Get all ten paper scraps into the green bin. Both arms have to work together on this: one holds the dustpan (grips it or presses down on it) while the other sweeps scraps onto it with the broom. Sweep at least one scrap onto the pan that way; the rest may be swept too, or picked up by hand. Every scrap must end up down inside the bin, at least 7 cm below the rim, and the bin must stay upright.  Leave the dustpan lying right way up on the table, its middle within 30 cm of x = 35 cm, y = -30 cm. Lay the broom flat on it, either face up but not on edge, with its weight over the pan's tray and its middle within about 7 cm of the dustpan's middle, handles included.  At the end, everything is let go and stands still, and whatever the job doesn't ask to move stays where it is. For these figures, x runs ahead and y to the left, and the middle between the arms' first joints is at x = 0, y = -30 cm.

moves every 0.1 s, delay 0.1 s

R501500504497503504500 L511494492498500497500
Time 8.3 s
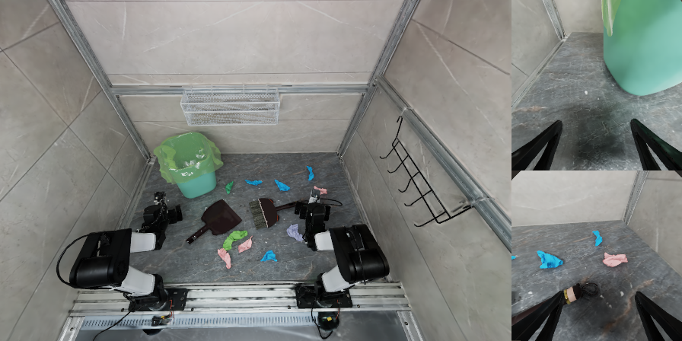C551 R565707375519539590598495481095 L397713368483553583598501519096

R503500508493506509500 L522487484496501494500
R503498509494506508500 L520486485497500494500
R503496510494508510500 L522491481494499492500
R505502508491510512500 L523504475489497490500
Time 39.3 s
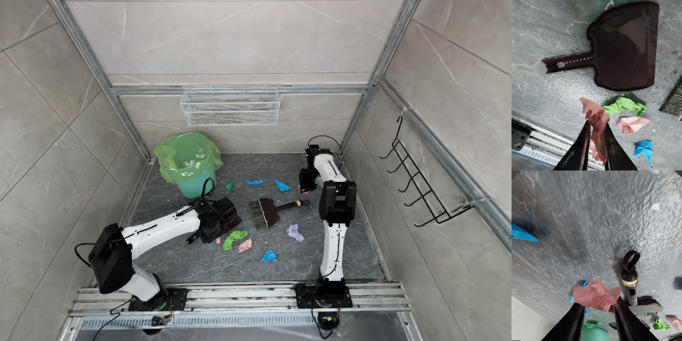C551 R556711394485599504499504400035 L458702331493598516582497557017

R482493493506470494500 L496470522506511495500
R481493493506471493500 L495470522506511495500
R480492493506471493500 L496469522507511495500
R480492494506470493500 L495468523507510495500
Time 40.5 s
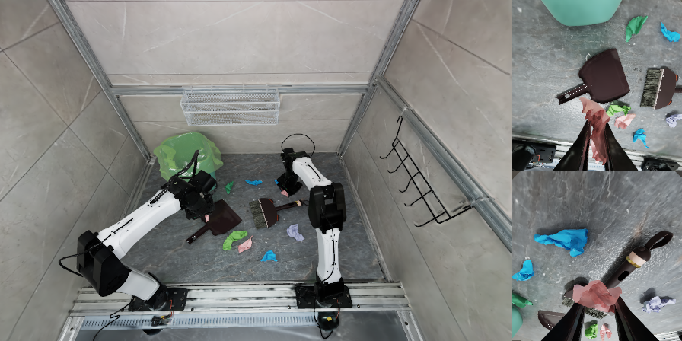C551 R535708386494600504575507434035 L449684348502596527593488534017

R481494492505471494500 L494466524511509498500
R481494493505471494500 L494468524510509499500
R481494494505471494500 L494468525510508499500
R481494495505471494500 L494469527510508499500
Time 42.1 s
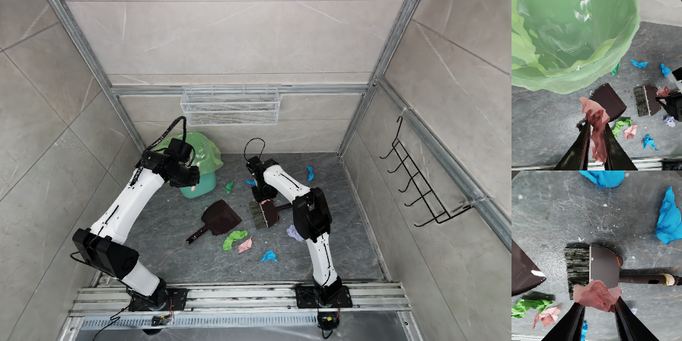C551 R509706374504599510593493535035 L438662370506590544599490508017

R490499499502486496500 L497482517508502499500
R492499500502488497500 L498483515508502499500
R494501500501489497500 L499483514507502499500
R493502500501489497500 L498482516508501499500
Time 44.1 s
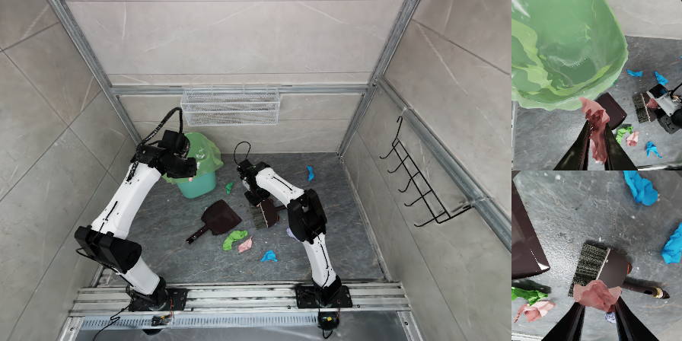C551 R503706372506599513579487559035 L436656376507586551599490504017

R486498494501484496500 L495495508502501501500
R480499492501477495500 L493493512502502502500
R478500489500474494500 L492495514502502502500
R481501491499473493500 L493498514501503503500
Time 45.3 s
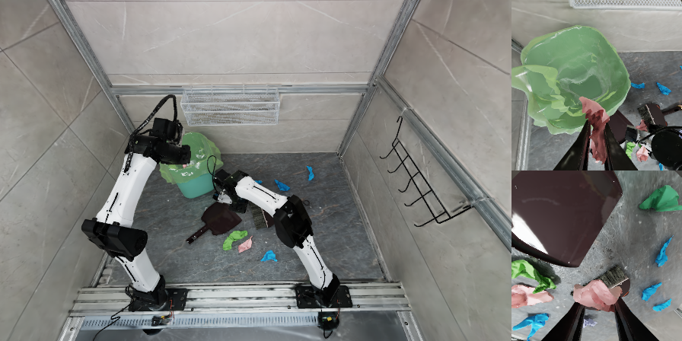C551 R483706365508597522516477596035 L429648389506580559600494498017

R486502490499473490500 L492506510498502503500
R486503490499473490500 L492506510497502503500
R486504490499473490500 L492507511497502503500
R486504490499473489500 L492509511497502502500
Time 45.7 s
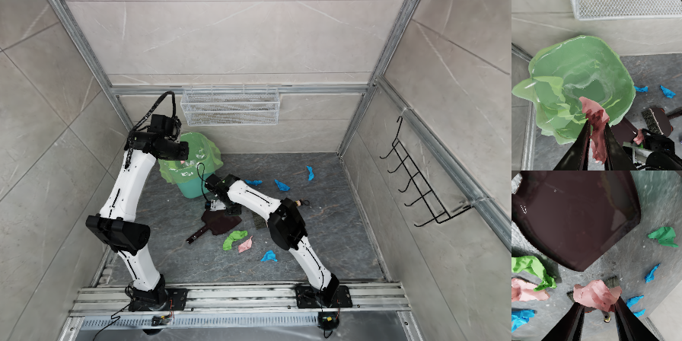C551 R477706362508596525491476597035 L426647393505579561600497497017

R486504490499473489500 L492511510497502502500
R486505490499473489500 L492512510497502502500
R487506490499473489500 L493512511497502502500
R488506491499473489500 L495512512497502502500
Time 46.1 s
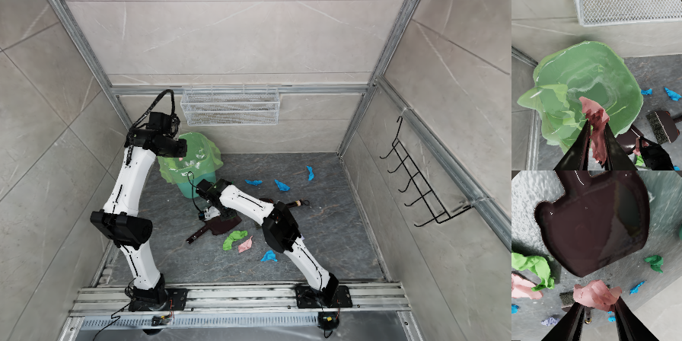C551 R470707359509596528463477590035 L423648397504579561600498496017

R488506491499473488500 L495513513498502501500
R489507491500473488500 L496515512497502501500
R489508491500473488500 L496516512
R491509492500473488500 L498516514
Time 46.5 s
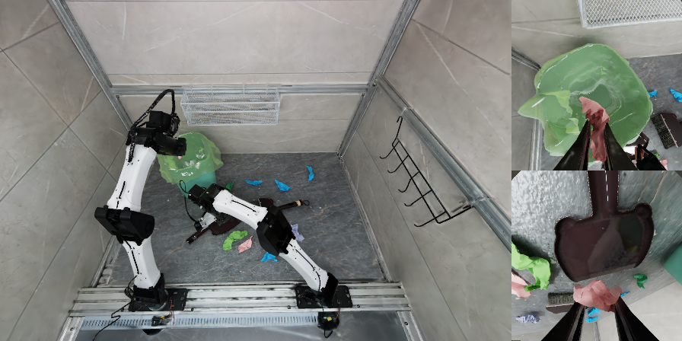C551 R464709356508595531439480576035 L421650401503579561600500495017

R490510494500473488500 L500517514
R491511496500473488500 L501516514
R491511497500472488500 L501515515
R493513497501472488500 L501515515
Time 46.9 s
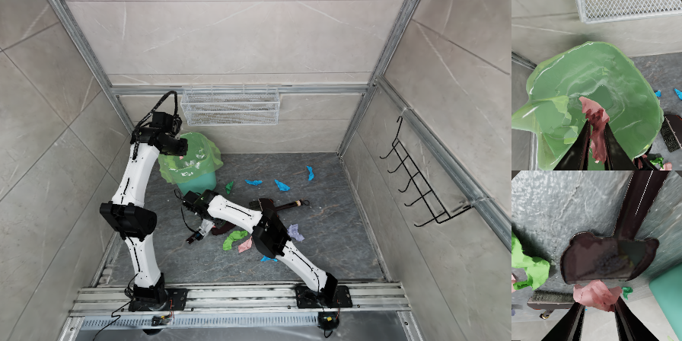C551 R459712354509593534417488554035 L421655405503581559600500494017

R494513498501472489500 L501515515
R497515499501474489500 L502516514
R501516499501477489500 L503518513
R502513500501480490500 L503518511
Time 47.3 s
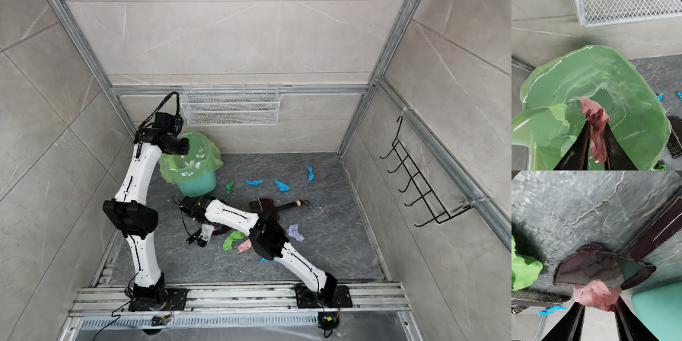C551 R457716353507593537406494534035 L421656408503580560600500494017

R503511500501486493500 L503518509
R503508500501491495500 L504518508
R504509500500494496500 L504520508
R504507500500496497500 L505521507
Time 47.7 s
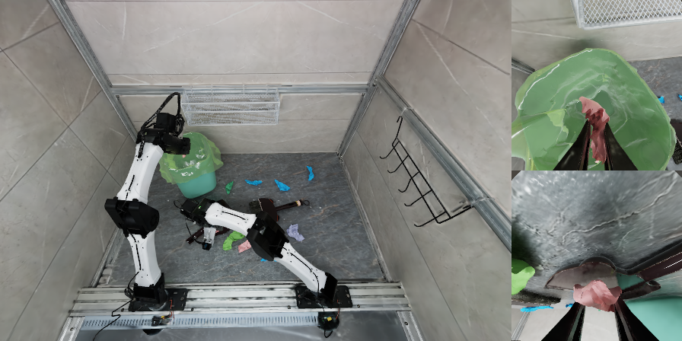C551 R457720353507592539402499520035 L421658411503579562600500494017

R505505499500498497516 L504520506497500500534
R506504499500499497516 L504518504497500500534
R506503499500499497509 L503516503498500500518
R507503498500499497500 L503515502
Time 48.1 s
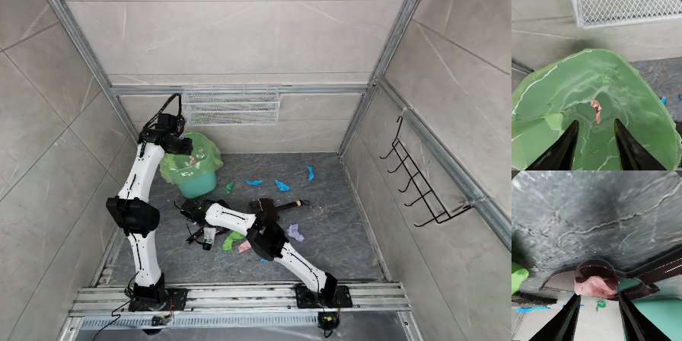C551 R456720354506592539402499518050 L421659412503579562600500494050

R507503498499500497500 L503514501
R508502497499500497500 L502508500
R506499498 L502506500
R505500499 L501505499
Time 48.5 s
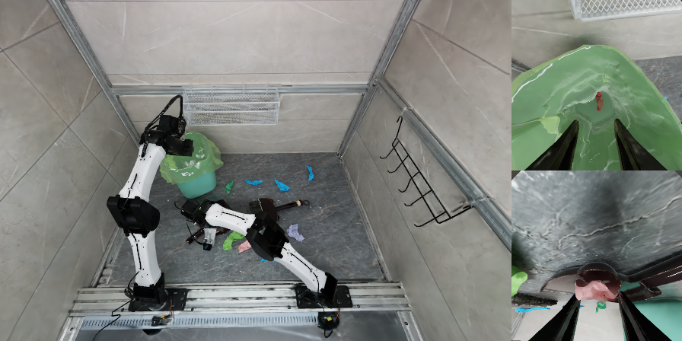C551 R457722353507592539402500518050 L421662412503580560600500494051

R503497500 L501503499
R502497500
R501497500
R501497500 L501498500
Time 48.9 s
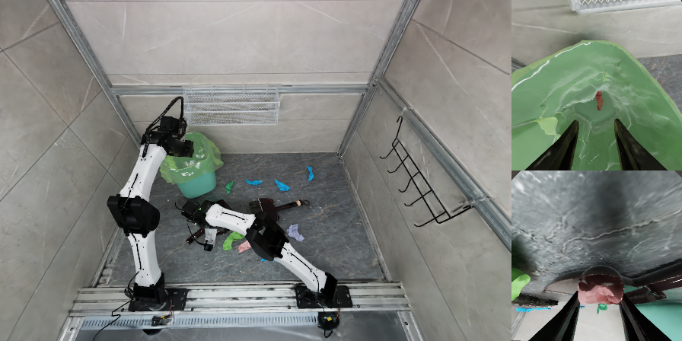C551 R457722353508592539402501518050 L421664412503580560600500494051

R500496500 L501498499
R500496501 L501498499
R500496501 L501498499
R499496501 L501498499
R499496501 L501498499
R499496501 L500498499
R499496501 L500498500
R499496501 L500498500
R499497501 L500498500
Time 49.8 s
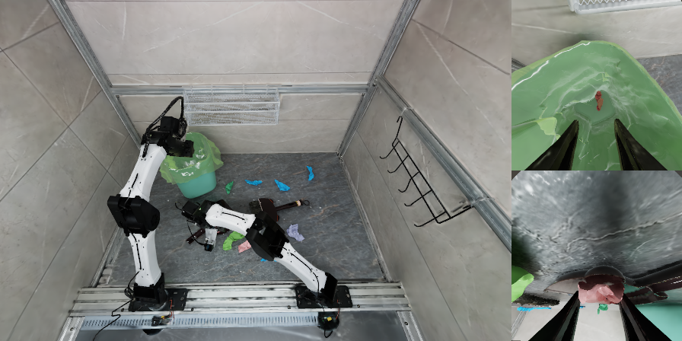C551 R458722353509592539402502518050 L422664412503580560600500494051

L500498500
hold
hold
hold
R499486500
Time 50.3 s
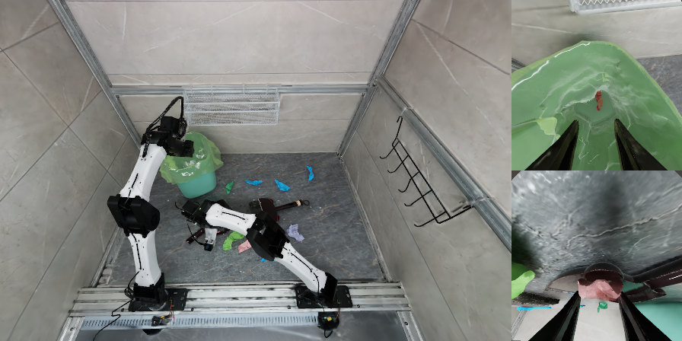C551 R458721353508592539402501518050 L422663412503580560600500494051

R499471500499501501500
R501467502498505503500
R505473502496508505500 L500502499
R512488503492511505500 L500502499
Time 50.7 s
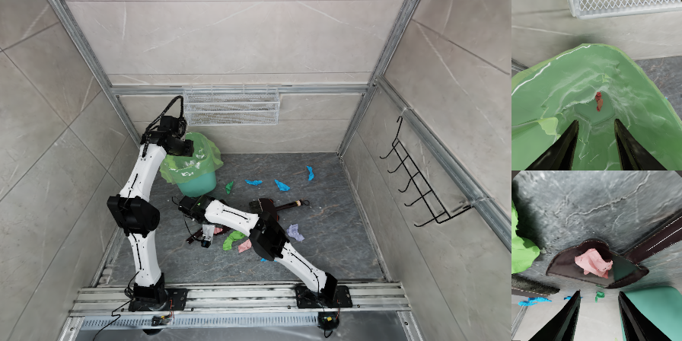C551 R456712354505591540402498518050 L422663412503580561600500494051

R516495506490513506500
R517497512490515508500 L509493491
R518499514490516510500 L518484483499498501500
R515499513491515511500 L523478478
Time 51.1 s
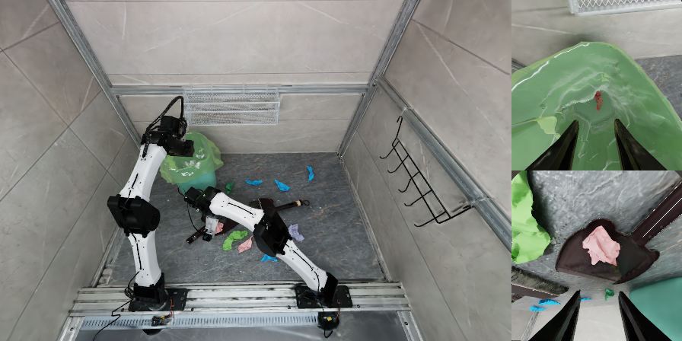C551 R461710358506594533405495530050 L423663411504580560600500494051

R518501515490516513500 L524473474502497501500
R519504518489518514500 L520475471502495501500
R519505521488520516500 L518478468502494502500
R518505524488521517500 L519484468502494502500
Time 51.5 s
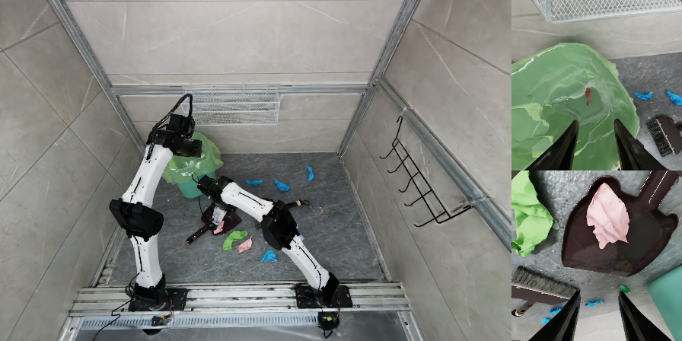C551 R471709366501597523413489549050 L435654404505579561600499493051

R516504522488521518500 L520494468501494502500
R514502520488521518500 L520499470500494502500
R513502520488521519500 L521503474501494502500
R512501520488521519500 L521504476503494502500
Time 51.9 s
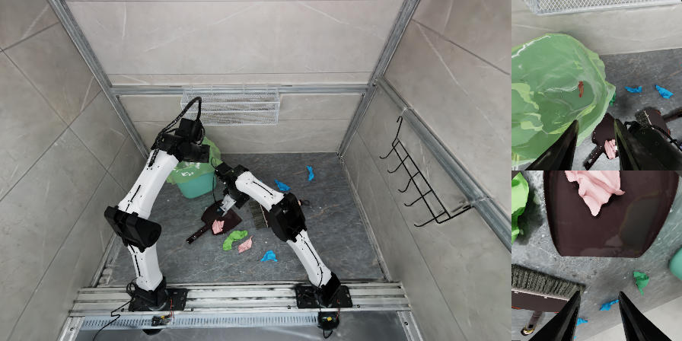C551 R478709374493599515426485566050 L445653394504580560600500494051

R513502521488521519500 L520512479503494502500
R513502522488520519500 L519515483505494501500
R512502523488520520500 L516520491506493500500
R512503524488520520500 L514525497506494500500
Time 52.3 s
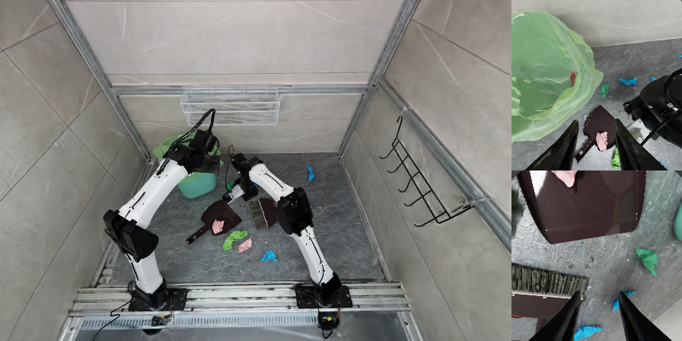C551 R486709382482598509444482581050 L454659385502581559600502495051

R510504525489520521500 L512528503507494500500
R509506526489520521500 L510530507507494499500
R509509526488520521500 L508530509507495499500
R509511526487520522500 L507528511508495499500
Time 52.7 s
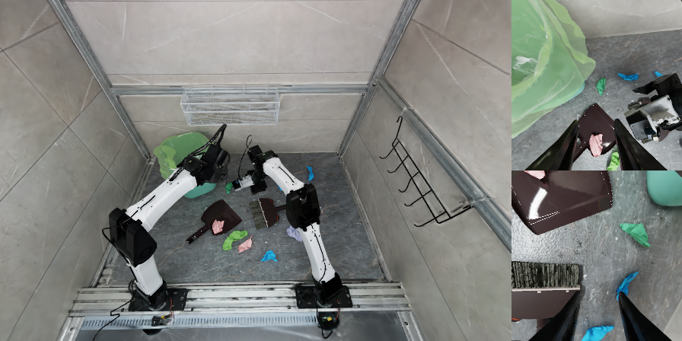C551 R495706392466594507469482593050 L460673383499581558600503497051

R509513527487519522500 L507529512508496499496
R510516526486519522500 L507532513508496499500
R509517526486519523500 L507535514507496499500
R509517526487519524500 L506539515507496500500
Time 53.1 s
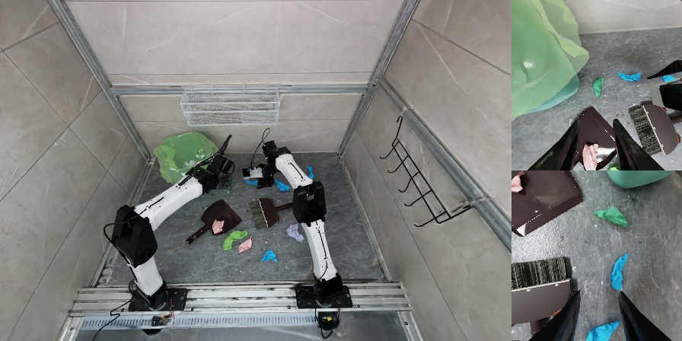C551 R502706400454589507488486598050 L463682384500579561600501499047

R509518527487518524500 L505544516506496501500
R509519528488518525500 L504548516505496501500
R502519519490512519500 L501545517505497501500
R495516511492507514500 L499538516505497501500
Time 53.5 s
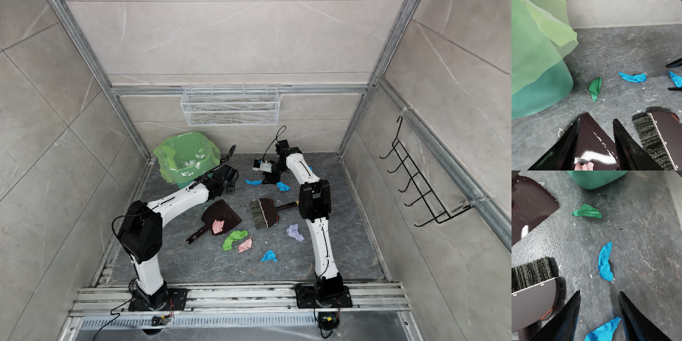C551 R509708408441580510510494599050 L465695387499578563600501500047

R489513504494502510500 L497530515505497501500
R485512501495500509500 L495520513505497501500
R486512500496499508500 L493519511504497502500
R487513500496499507500 L491520509503498502500
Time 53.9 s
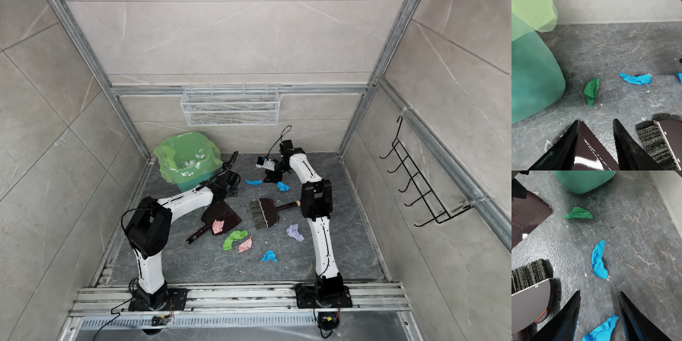C551 R510709410438577511515498599050 L467702390501576565600499500047

R490512500497499506500 L490522508502498503500
R493508500498500504500 L488523507500498504500
R497500501 L488522507500498504500
R499498500 L488520507500498504500
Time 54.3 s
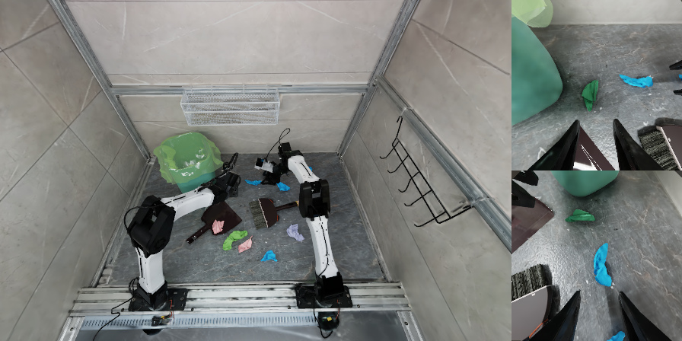C551 R507712411433574509515502599050 L467705392501575567600498501047

L489520506501498504500
L489520505500499504500
R501500498 L489518504500499504500
R501499499 L488516503500499504500
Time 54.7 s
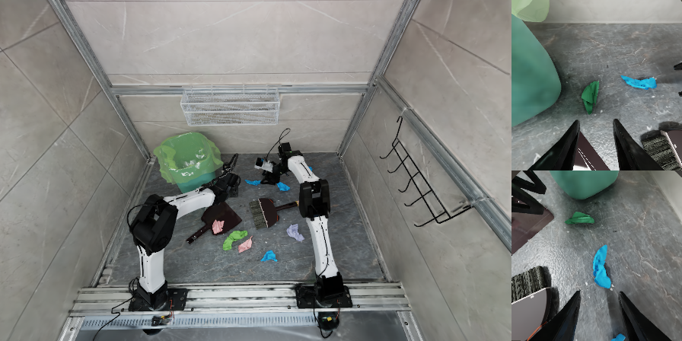C551 R507713410433574508515502599050 L467707393501574567600498502047

R501498499 L489515502500499504500
R501498499 L489515501499499504500
R501498499 L489514501499499504500
R501496500 L489514500499499504500
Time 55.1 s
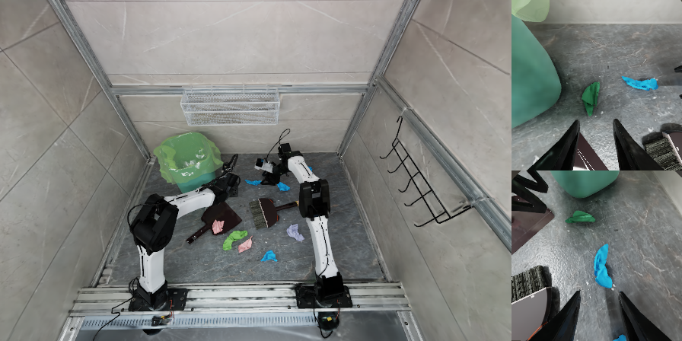C551 R507713410433574508515503599050 L467707394501574568600498502047

R501496501 L490513500499499504500
R501496501 L494508500500499503500
R501496501 L497502501
R501496501 L499498501
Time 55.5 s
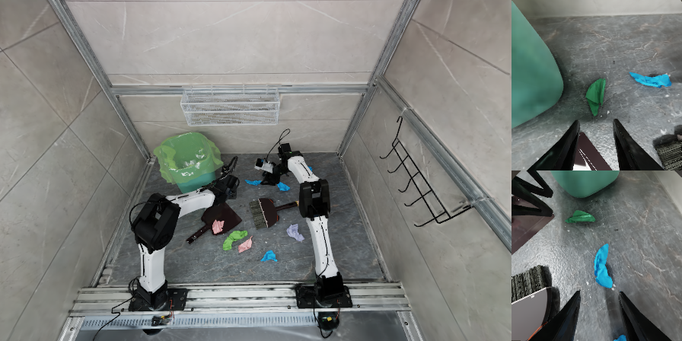C551 R507713410433574508515503599050 L464711393498575566600501502047

R501496501 L499498501
R501496501
R501496501
R501496501
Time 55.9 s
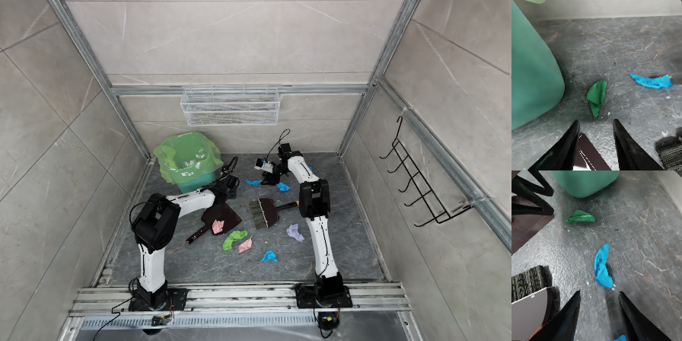C551 R507713410433574508515503599050 L464711394497574567600501502047

R501496501
R500496502
R500497501
R500499501
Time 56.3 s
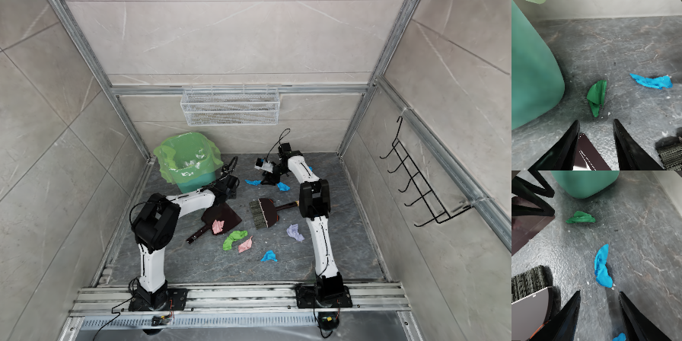C551 R507712410433574508515502599050 L464711394497574567600501502047

hold
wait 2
R492506503 L501503512500495500509
R484512506 L502506524500491500509
R478520507 L501512528500488500505
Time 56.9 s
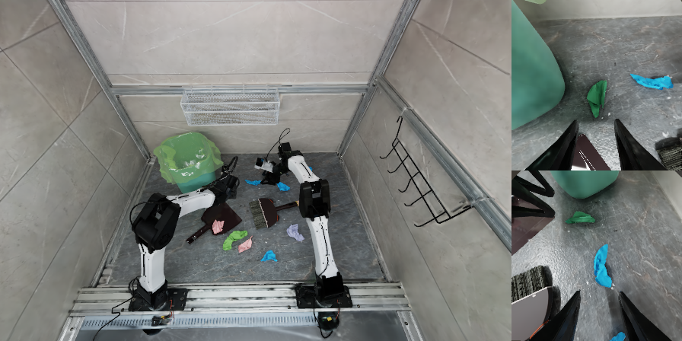C551 R507712410433574509515501599050 L464711395496574567600502504053

R474531507 L498517524499486499500
R477546505496501499500 L494526517498487500500
R480555505495501499500 L494532518499489500500
R489550504495502499500 L495527513499493500500
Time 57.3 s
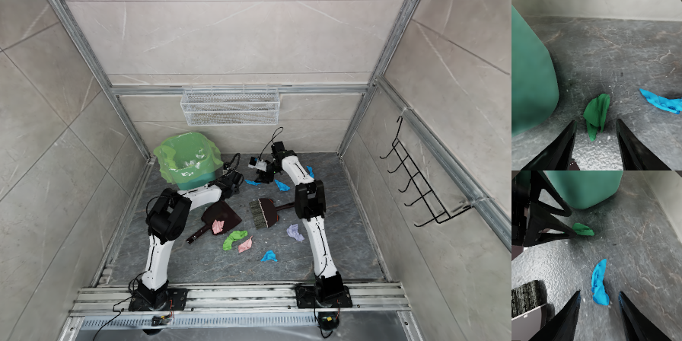C551 R499713412433573510513498599050 L464718403489574566599502514056

R495541504496502499500 L497518508500495499500
R499533504497502500500 L501506507502497498500
R501531503497502500500 L502506506502498498500
R501532501496501499495 L502506505502498499495
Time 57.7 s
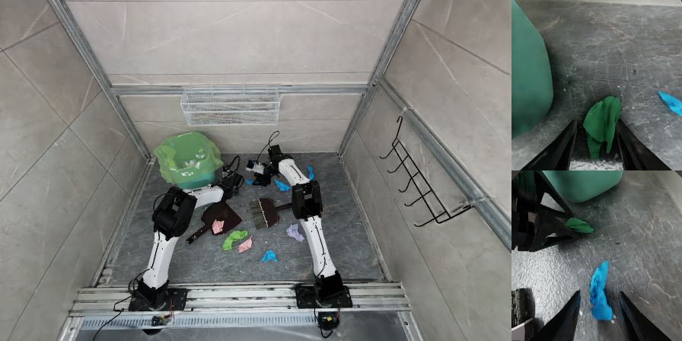C551 R496718413433573511513498599050 L463724404486575565598503518056

R501533499495501499495 L501505504501498499495
R502533498495501499495 L500505503500498500495
R502530498495501499495 L500505502500498500495
R502528498496501499495 L500505502500498500495
